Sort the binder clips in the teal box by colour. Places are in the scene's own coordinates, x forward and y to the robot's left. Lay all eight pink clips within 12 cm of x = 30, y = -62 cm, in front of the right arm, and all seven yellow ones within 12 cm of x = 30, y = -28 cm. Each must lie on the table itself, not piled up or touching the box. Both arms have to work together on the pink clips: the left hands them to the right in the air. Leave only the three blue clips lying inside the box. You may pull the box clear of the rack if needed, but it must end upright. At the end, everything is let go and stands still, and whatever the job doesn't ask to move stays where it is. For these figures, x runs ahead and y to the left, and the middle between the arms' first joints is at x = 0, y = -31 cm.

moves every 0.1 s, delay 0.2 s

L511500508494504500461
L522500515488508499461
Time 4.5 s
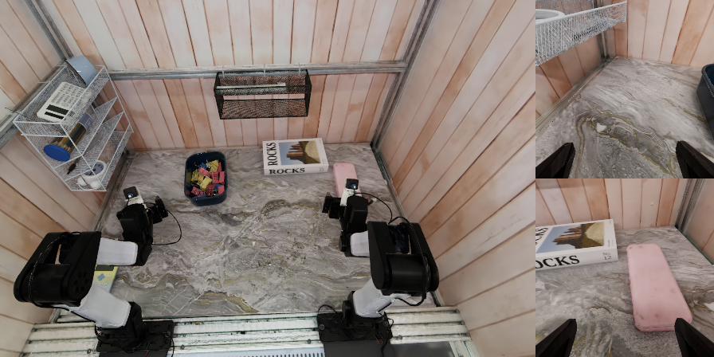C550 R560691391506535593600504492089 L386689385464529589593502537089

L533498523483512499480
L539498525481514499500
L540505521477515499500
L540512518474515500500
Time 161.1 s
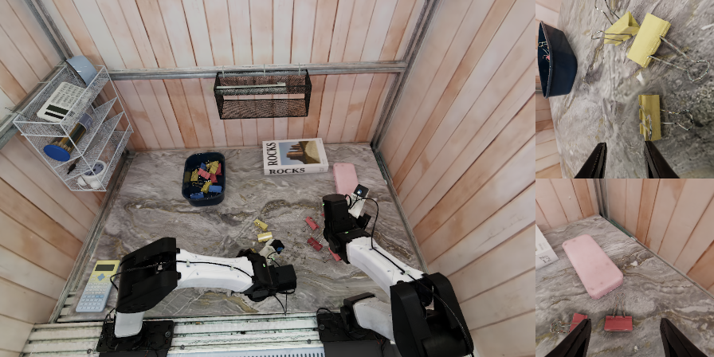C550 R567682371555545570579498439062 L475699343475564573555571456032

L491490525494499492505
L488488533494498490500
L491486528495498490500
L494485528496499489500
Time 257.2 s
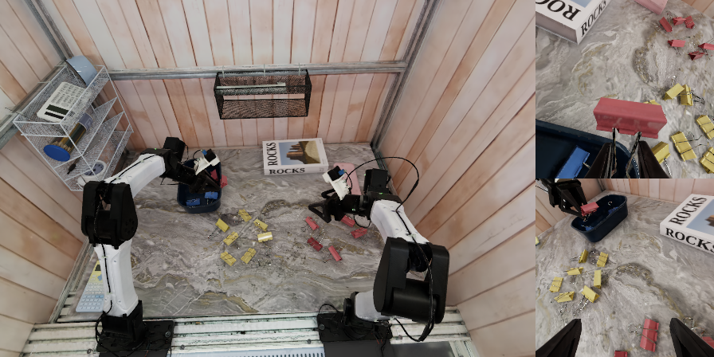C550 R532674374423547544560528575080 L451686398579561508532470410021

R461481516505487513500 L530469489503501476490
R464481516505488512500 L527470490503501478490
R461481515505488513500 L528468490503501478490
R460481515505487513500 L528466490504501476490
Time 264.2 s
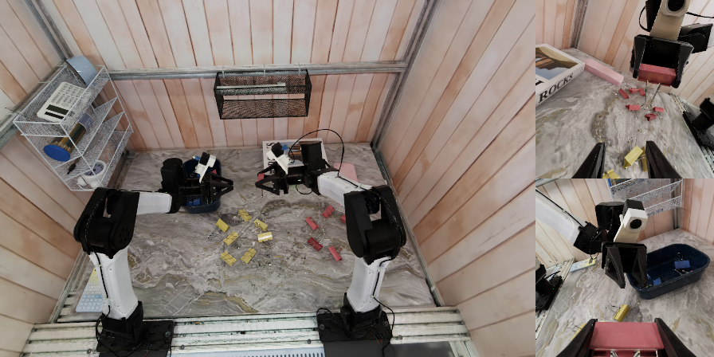C550 R488664387403522504510528595050 L465675392599510511514457411041

R539517469500493482500 L477507512504500513500
R540516468500493481500 L476513513503499514500
R537514471500494483500 L478513514503499513500
R539515470500494482500 L478517513502499514500
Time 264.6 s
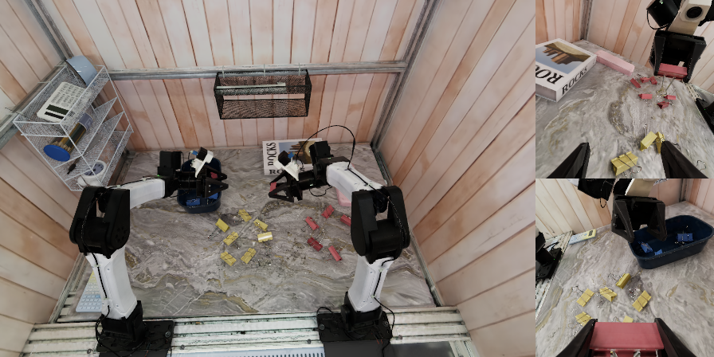C550 R499670381408540500510524597050 L459675397597521512519465408062

R540513470501494481500 L478518511501499515500
R536508472501494483500 L480515511501499514500
R538506472501494483500 L479513511502499514500
R539508470501494482500 L479512512502499514500
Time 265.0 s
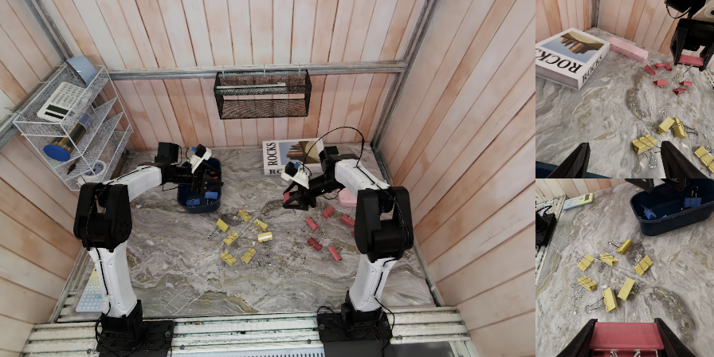C550 R510677376418557497509519598050 L454679402593534515525472407062

R537508471500495484500 L481511511502499513500
R538510469499495483500 L480511512502498514500
R539512468499495482500 L478511513502498514500
R536511469498495483500 L479510514502498513500
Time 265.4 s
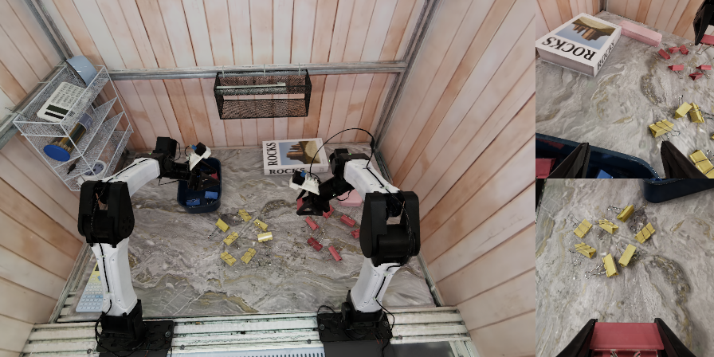C550 R521681372429571497508512599050 L449682406587546517529480406062

R538511468498495482500 L478510515502498513500
R539512468499495482500 L477512515502498514500
R536511469498496484500 L478510514502498513500
R537511469498495483500 L477510515502498513500
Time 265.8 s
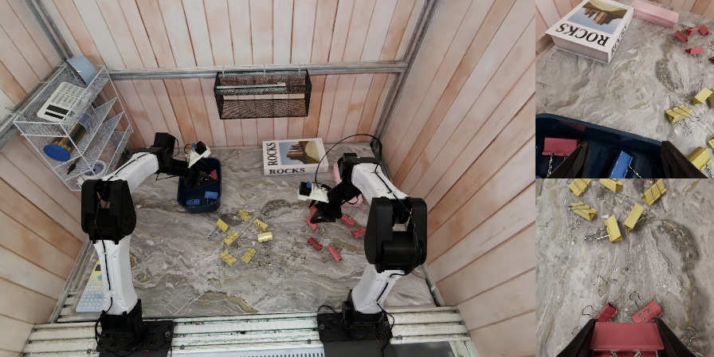C550 R532686367444583497506508600050 L444684411580556520533488406062

R539512470499495482500 L476511516502497514500
R536511471499495483500 L477510515502497513500
R538512472500495482500 L476511515502497513500
R537511475500495483500 L476510515502498513500
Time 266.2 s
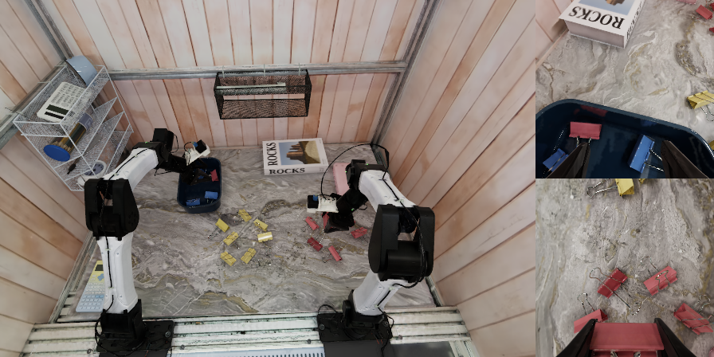C550 R543691361460592496503505600050 L438687416571566524535496406062

R535511475500496484500 L477509515502498512500
R525507480499497488500 L482507510501498509500
R521505482499497490500 L484506507500498508500
R518504484499497492500 L486505507500498507500
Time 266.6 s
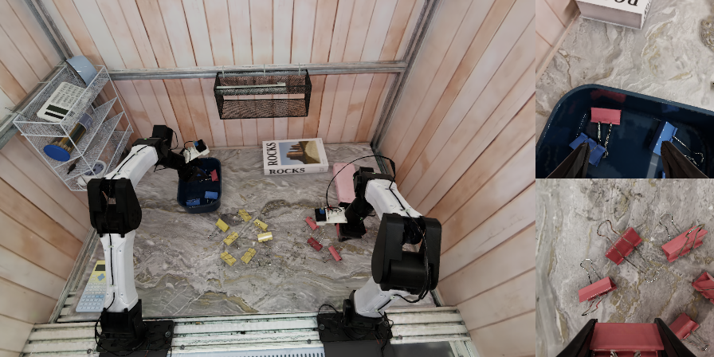C550 R554695356476597498500503600050 L433690421562573528537505407062

R518504483499498492500 L487504508501498506500
R516503483499498493500 L487504506500499505500
R513502484498498495500 L488504505500499504500
R511502485498499496500 L489503506500499503500
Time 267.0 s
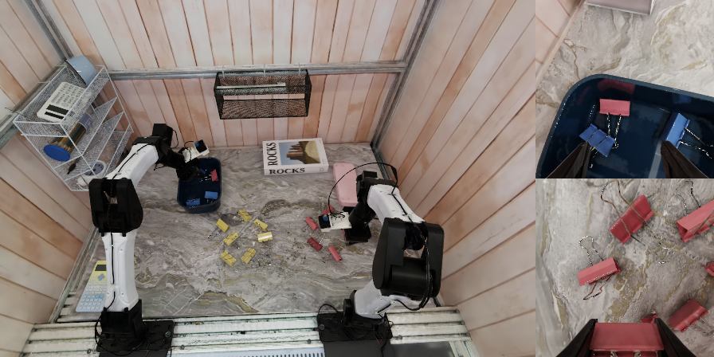C550 R559697354486599499498501600050 L430691423556577530537509407062

R510502485498499496500 L490503504500498503500
R509502484498499496500 L490502505500498503500
R509501485498499497500 L490501505500498503500
R507500486497500498500 L492501505
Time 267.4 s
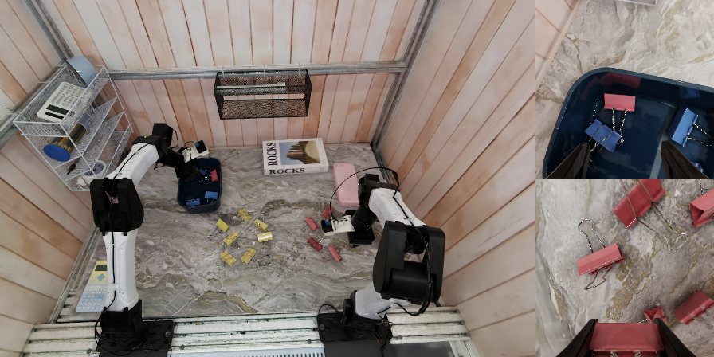C550 R562699353492600500496499600050 L429692424553579531537511408062

R504499487497500499500 L493501503
R501498487497500500500 L494501502
R500498487497500501500 L495500501
R500498487497500501500 L495500501
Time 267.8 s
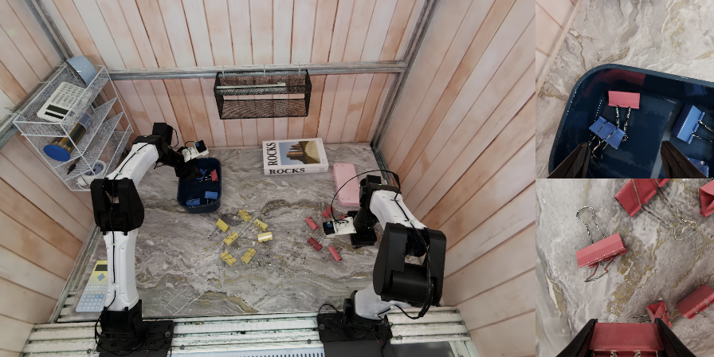C550 R564699352495600501496499600050 L428692425551580532537513408062

R499498487496500501500 L495500501
R499499488496500501500 L495500501
R499499490496500501500 L497500500
R499500492497500501500
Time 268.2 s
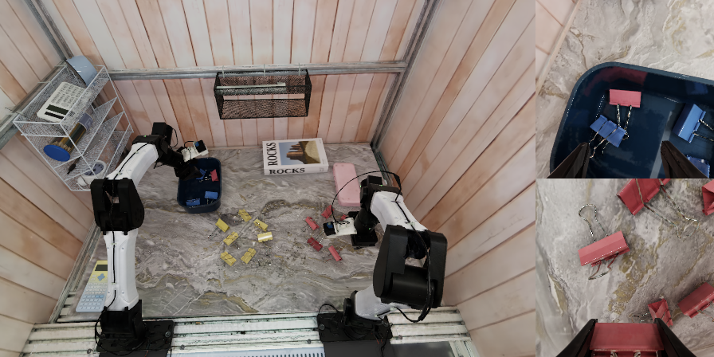C550 R565699351495600501496499600050 L427692426551580532537512408062

R499500495
R499500498 L502499500
L502499500
hold
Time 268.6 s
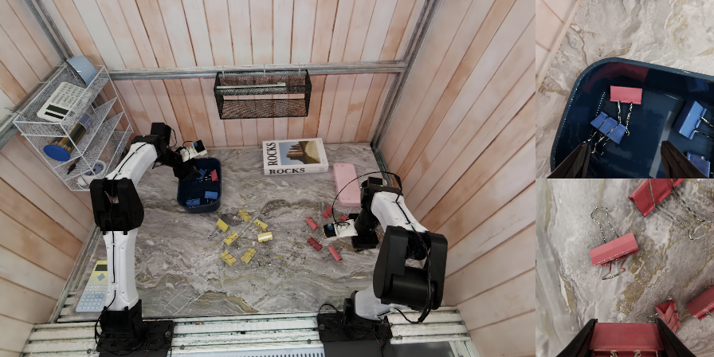C550 R565699349494600498496502600050 L426693426550581531538512408062

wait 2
R500503501 L507507503499501499500
R500505501 L511515507
R500507501 L516524510497501498500
R500509503 L520530509496501497500
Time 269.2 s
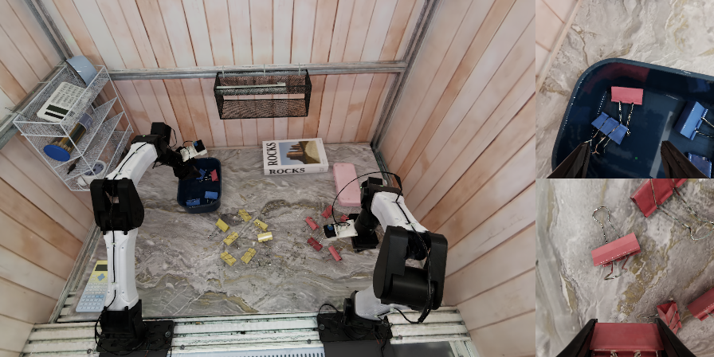C550 R564699349494600498496502600050 L426693426550580531538512408062

R500509504 L523529511496501497500
R501510505 L524527510496500497500
R501511505 L520518509498500497500
R501511505 L516513504498499498500
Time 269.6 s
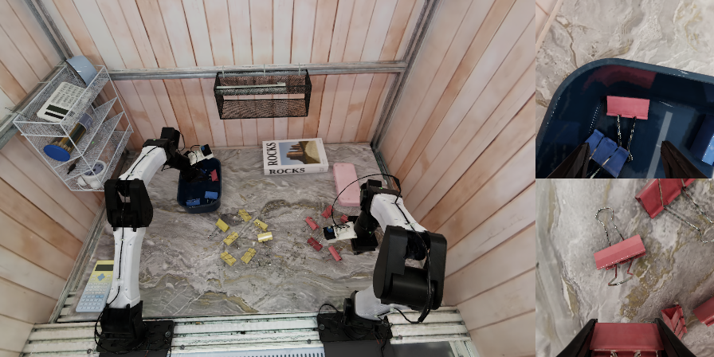C550 R564701348494600497496503600050 L431703430552581528537508407062

R501512505 L510505501
R501512505 L506500502
R501513505 L503498503
R501513505 L503498503
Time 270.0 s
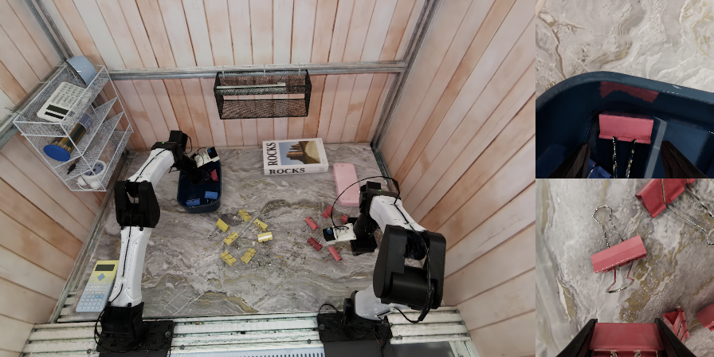C550 R564703348494600498496502600050 L435708431553581526537506407062

R501513505 L503498503
R501513505 L503498503
R501513505 L505502503
R501513505 L507505503
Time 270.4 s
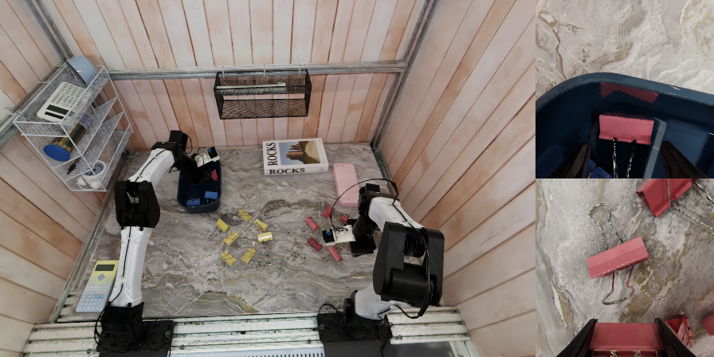C550 R564705348494600498496502600050 L435708431553581526537505407062

R500510505 L507506502
R501510505 L506509501
R501510504 L505509502
R500510503 L504508502
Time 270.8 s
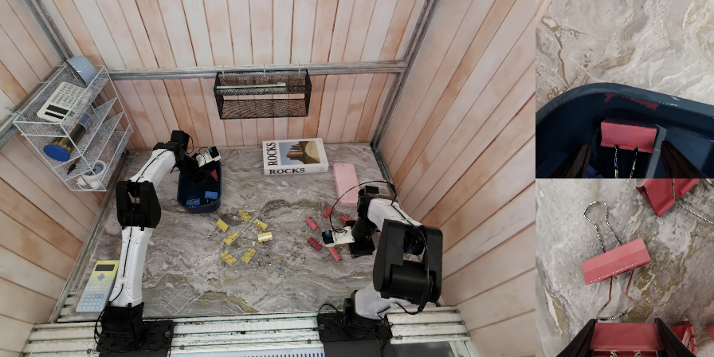C550 R564708348494600498496502600050 L436709432553580527537506407062

R500511503 L504507503
R500512504 L505507503
R500511504 L505505503
R500508504 L503504501
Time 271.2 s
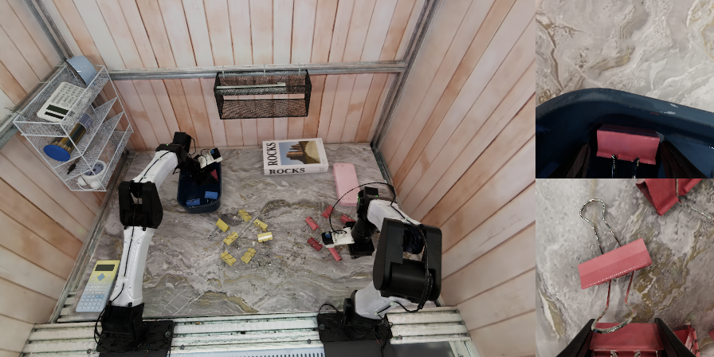C550 R564709348495600498496502600050 L437711433553580527537506407062

R500506504 L501502500
R500505504
R500505503
R500505503
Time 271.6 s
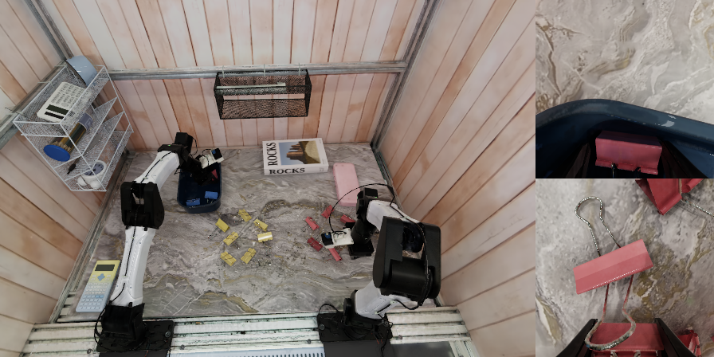C550 R564710348495600498496502600050 L438712433553580527537506407062

R500504502
R500502502
hold
hold
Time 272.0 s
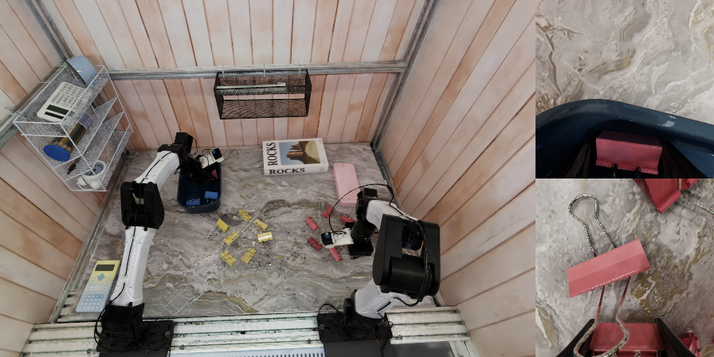C550 R565711349495600498496502600050 L438712433553580527537506407062

R499500500500500500514 L500501500500500500481
R499500500500500500513 L500501500500500500481
R499500500500500500509 L500501500500500500490
L500501500500500500493
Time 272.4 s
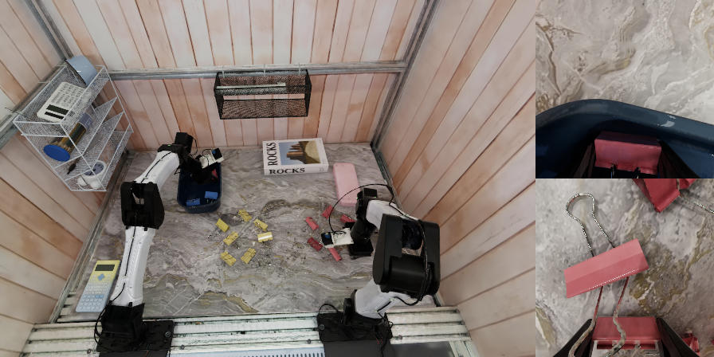C550 R565712349495600498496502600058 L438712433553580527537506407052

L500501500500500500493
L500501500500500500493
R500485500 L499495493
R501470500 L498489487
R501467500 L498488485
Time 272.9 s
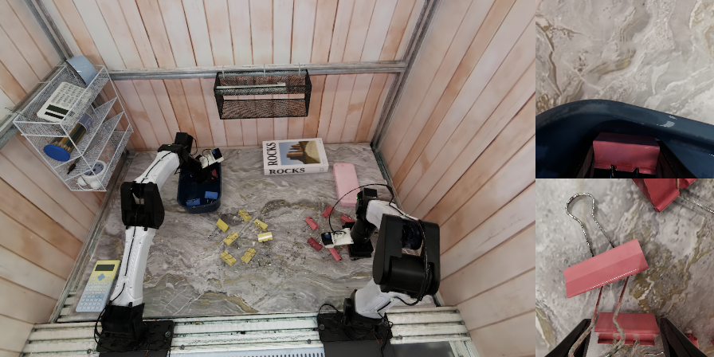C550 R565712349495600498496502600062 L439712433554580527537506407050

R501451506 L492474482
R500442506 L486459483
R499432510 L480445482
R499429510 L478432482
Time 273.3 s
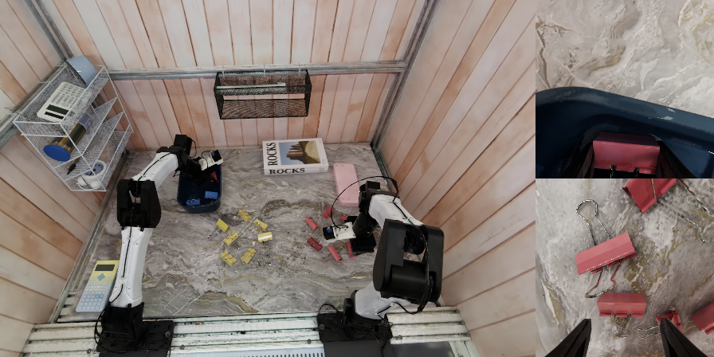C550 R565702351495600499496500600062 L438712430554580525537504407050

R497451500496501501500 L477436485503500501490
R495476491494500502500 L481449486
R495496484492500502500 L488463487501501500504
R496499488494500501500 L492471488
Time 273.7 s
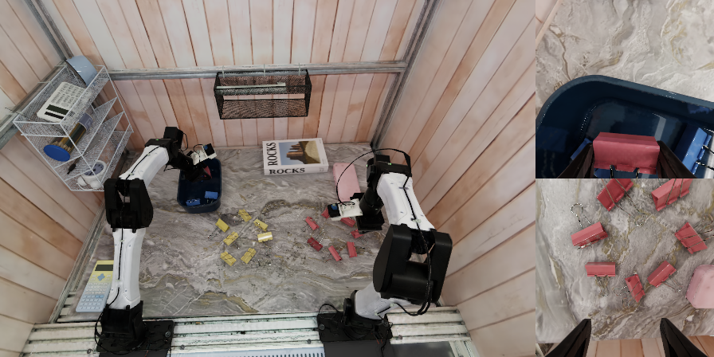C550 R566683358496600504496495600062 L433699426553580527538505408050

R497498494497500501500 L494469489
R497498496 L494466491503502499490
R498498498 L493464492503501499490
R499498500 L492463493504501499504
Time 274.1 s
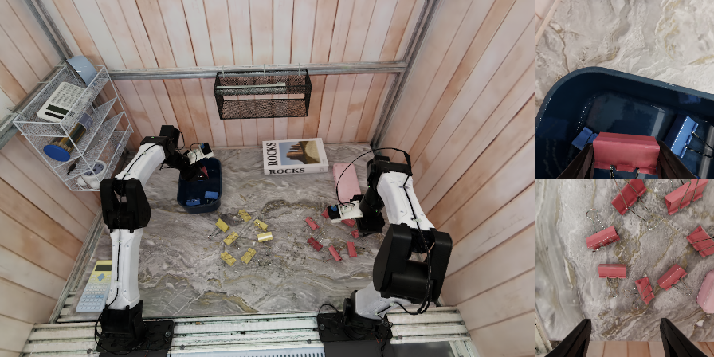C550 R566683355494600499496501600062 L432697424553581524538503407050

R499498501 L493463494504501499500
R500498502 L495464495504501499500
R500498502 L496466496505501499500
R501499502 L497469495504501499500
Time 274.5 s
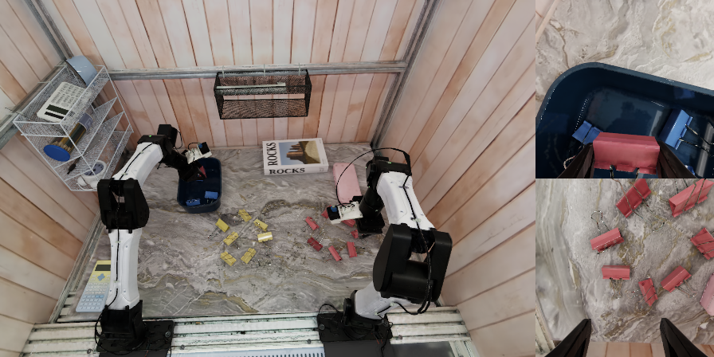C550 R565683354494600498496502600062 L430695423553582524538502408050

L497471495504501499490
L497472495504501499490
L497472495504501499504
L498475496504501499500
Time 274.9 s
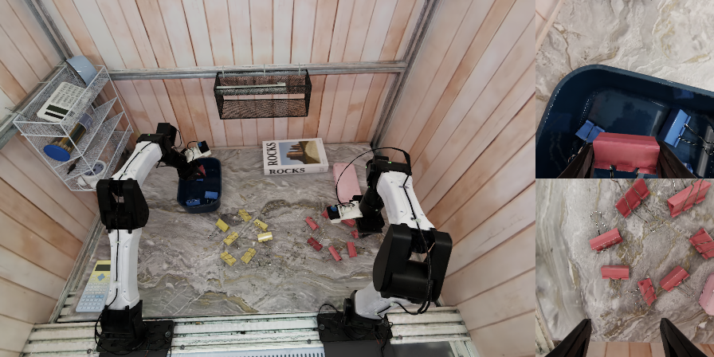C550 R565682354494600498496502600062 L430694423553582524538503407050

L499484497
L500497497
L501507497497501499490
L500509498497500500504
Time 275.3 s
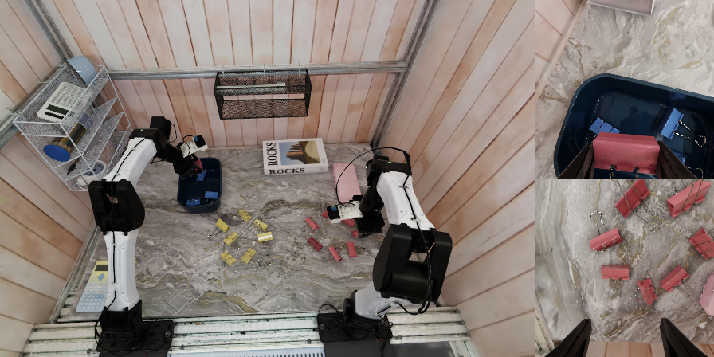C550 R565682354494600498496502600062 L429685423553580528537508408050

L500509499
L500508501
L500508501
L500508501499500500490
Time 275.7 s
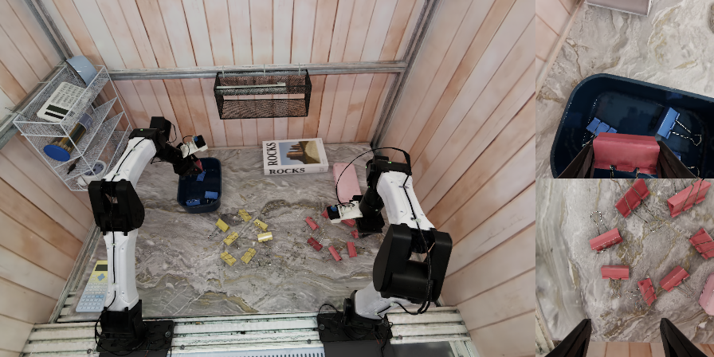C550 R565682354494600498496502600062 L430685422554580527537507407050

L500508501499500500504
L500507501
L500507502
L500505502
L500501502
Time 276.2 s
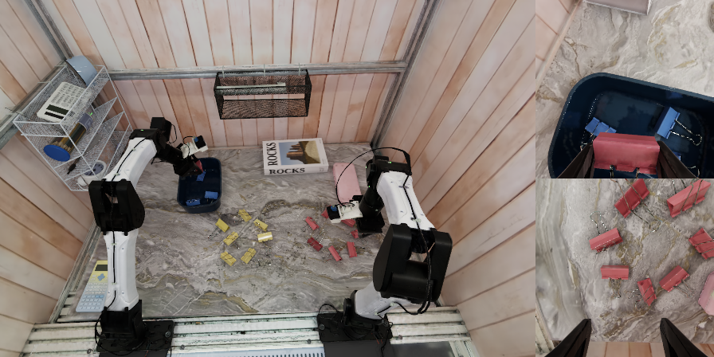C550 R565682355494600498496502600062 L430686422554580526537506407050

L500498502
L500497501
L500497501
L500497501
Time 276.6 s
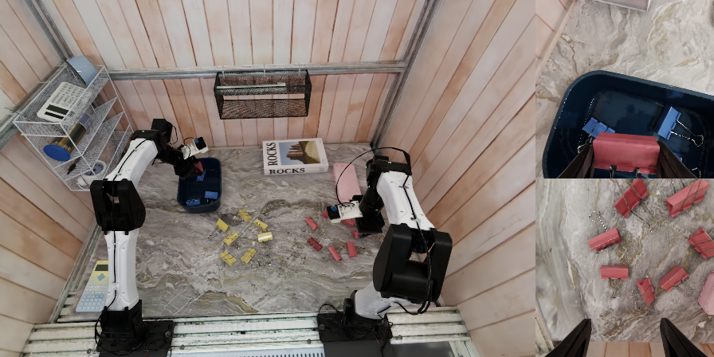C550 R565682355494600498496501600062 L430687422554580526537505407050

L500498500
L500498500500500500490
R488498502496504505481 L507495495496497495504
R477495505492509510481 L515491489492495489500
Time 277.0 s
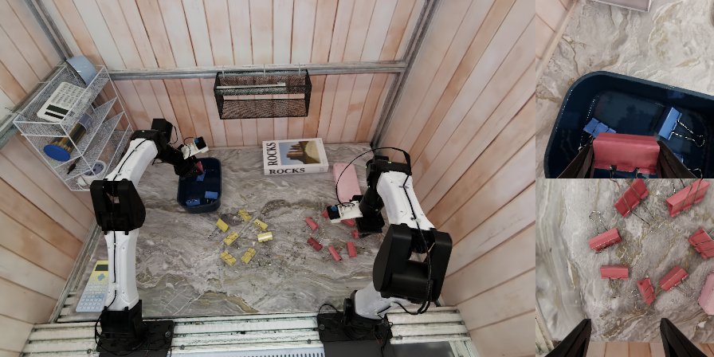C550 R565682355494600498496501600062 L430687422554580526537506407050

R467494505488512515489 L521489484489493485500
R462494501485515518500 L525484482488492482500
R460494497483516519500 L526474483489491481500
R458492496483517520500 L529464485491491480500
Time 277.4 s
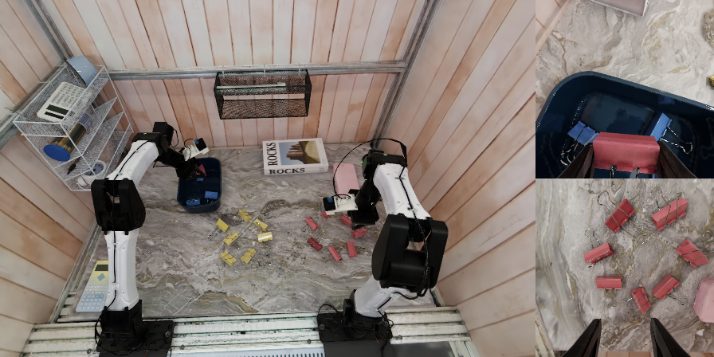C550 R560681359485599495502505600044 L432690419559578521541493409050

R457491496482517520500 L531460485492491480500
R457491496482517520500 L532462484491492479500
R457490497482517520500 L532466484491492479500
R457490497482517521500 L530468485490491479500
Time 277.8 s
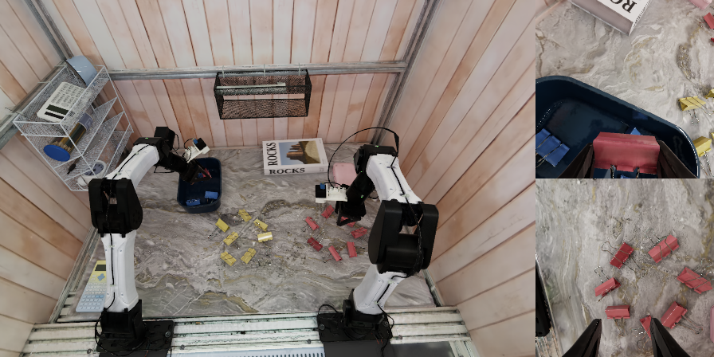C550 R549680361467593486514519597044 L439687414570569518547474416050

R457488498482517521500 L530468485490491479500
R457488499481516521500 L530465487491491479500
R457487501481516521500 L530463488492491479500
R457487502481516521500 L530462488493492479500
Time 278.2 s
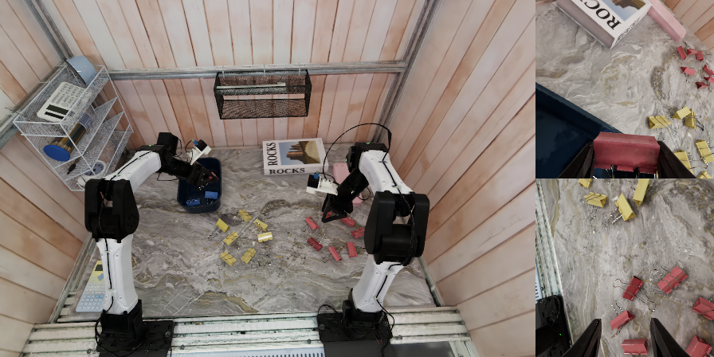C550 R538678363448583480523536591044 L446685408580557516548453426050

R458486502482517521500 L529463489493492479500
R458486503482517521500 L529463490493492479490
R458487505482517521500 L528463491493491479504
R458490505482517521500 L528462491493491479500
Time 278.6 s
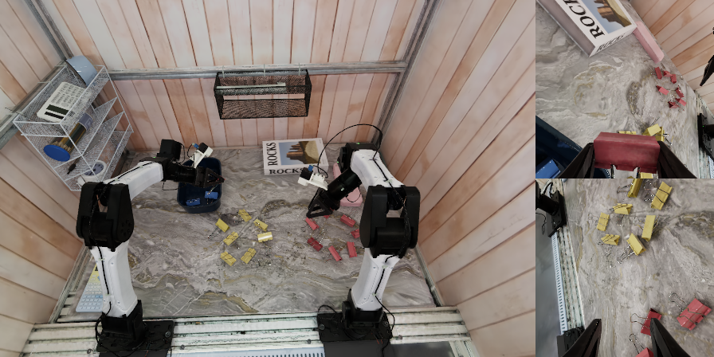C550 R526676364431569478527553580044 L454682403588544517545435438050

R459492506481517521500 L528460492494491479500
R460491508482517522500 L528458493495491479500
R461490510483517522500 L527457493495491479500
R461488511484517522500 L526456492495490478500
